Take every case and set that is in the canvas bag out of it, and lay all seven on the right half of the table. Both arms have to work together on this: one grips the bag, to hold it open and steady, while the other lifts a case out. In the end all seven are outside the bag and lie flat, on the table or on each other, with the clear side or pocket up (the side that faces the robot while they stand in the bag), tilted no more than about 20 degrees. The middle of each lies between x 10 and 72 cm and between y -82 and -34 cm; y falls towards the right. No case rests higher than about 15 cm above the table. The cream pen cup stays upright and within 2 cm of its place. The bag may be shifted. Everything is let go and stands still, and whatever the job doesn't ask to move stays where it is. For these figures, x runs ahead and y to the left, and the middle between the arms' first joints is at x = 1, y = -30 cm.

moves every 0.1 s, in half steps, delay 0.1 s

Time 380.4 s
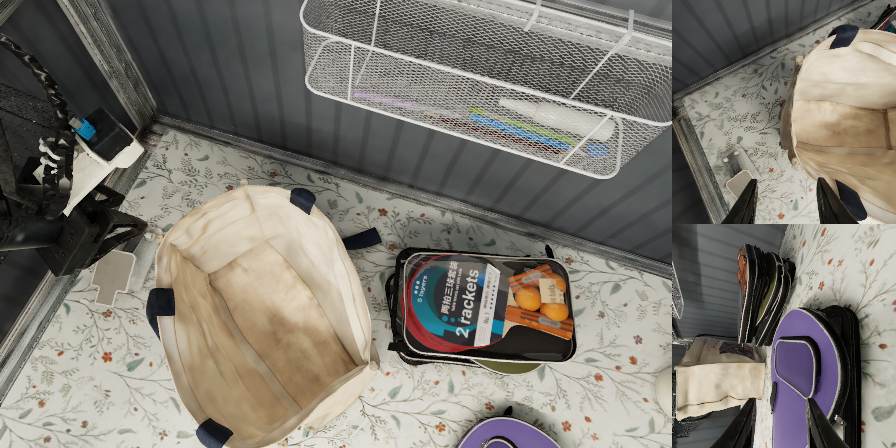C566 R594666201479531593535591478035 L447612302541582540569501427039

R489466498498498507500
R486472496498500507500
R487476498497500510500
R489478498498500507500
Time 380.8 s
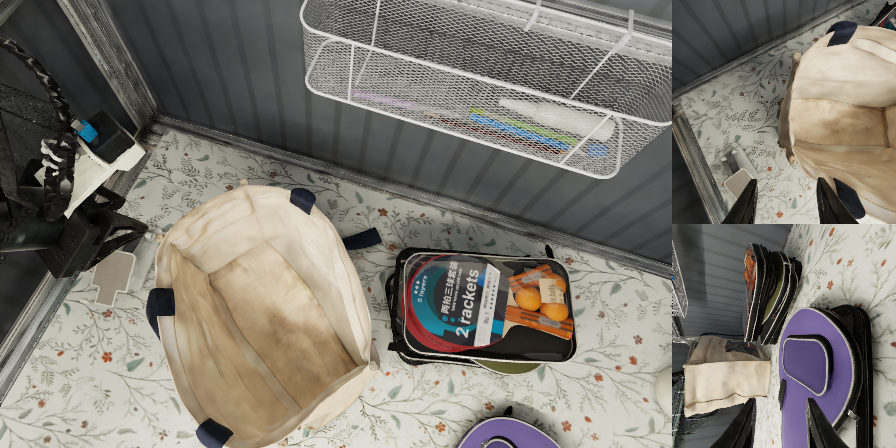C566 R594661201478531593536591478035 L447613302541582540569500427039

R491478499498500507500
R491478499496500508500
R491484499498500507500
R491488499498500507500
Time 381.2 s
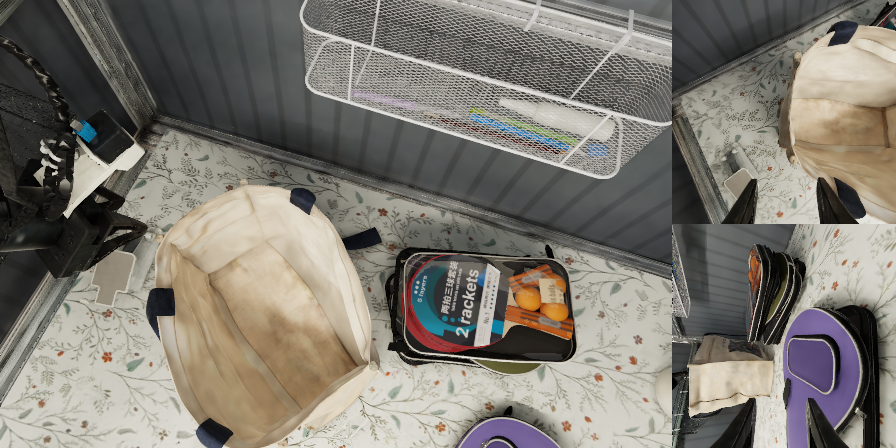C566 R594658201479531592537590478035 L447613302541582540569500427039

R490494497499500509500
R491496499499500509500
R493496498498500507500
R494496500498500507500
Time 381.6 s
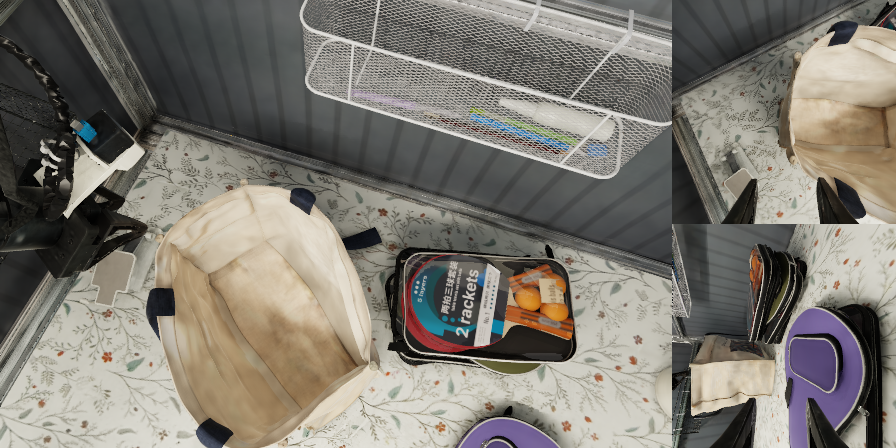C566 R593658201478531592535591478035 L447613302541582540569500427039

R496496499
R496496499
hold
hold
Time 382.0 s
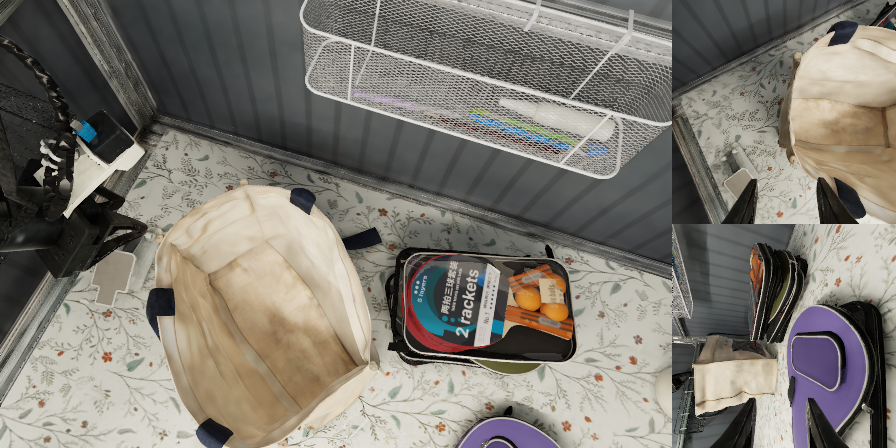C566 R593658201477531592533592477035 L447613302541582540569500427039

hold
hold
hold
hold
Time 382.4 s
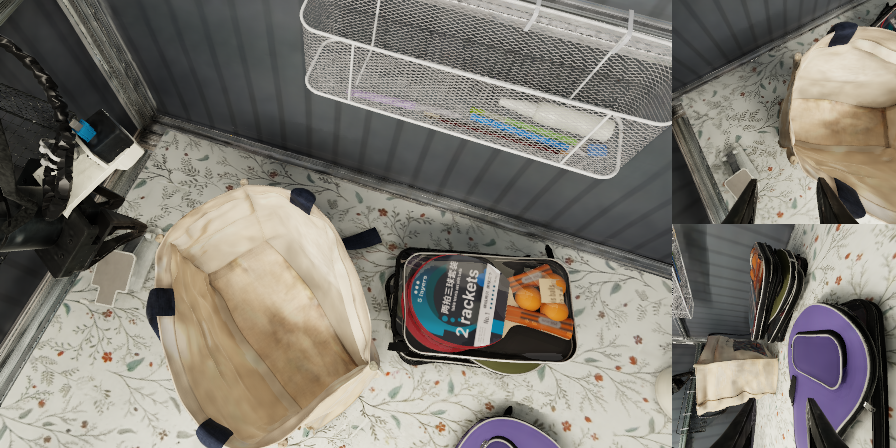C566 R593658201477531592533592477035 L447612302541582540569501427039

hold
hold
hold
hold
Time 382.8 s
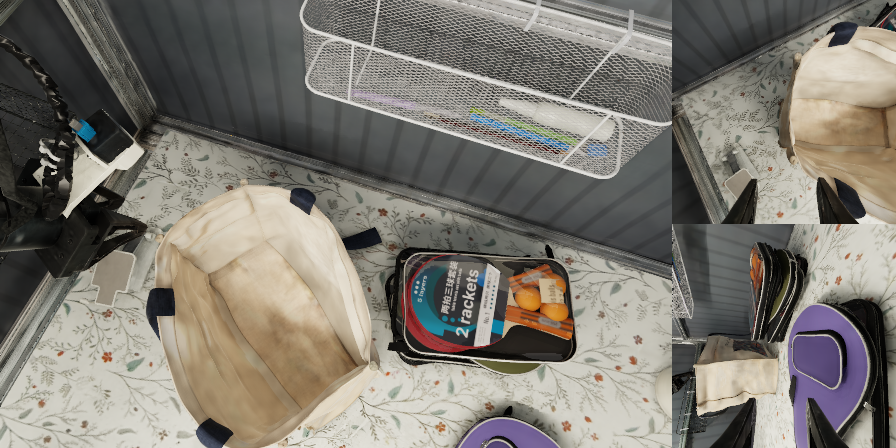C566 R593658201477531592533592477035 L447612302541582540569501427039

hold
hold
hold
hold
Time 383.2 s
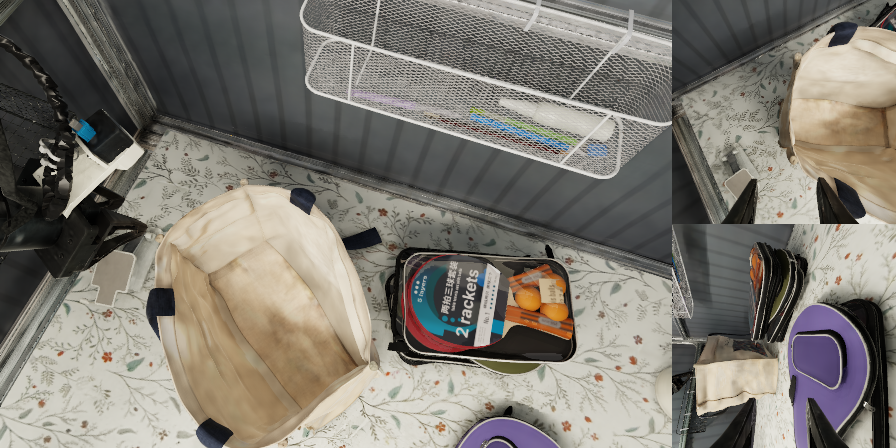C566 R593658201477531592533592477035 L447612302541582540569501427039

hold
hold
hold
hold
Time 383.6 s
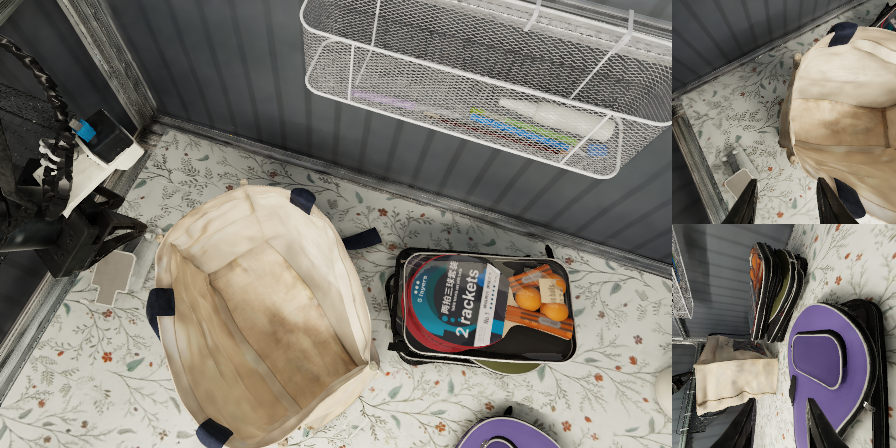C566 R593658201477531592533592477035 L447612302541582540569501427039

done
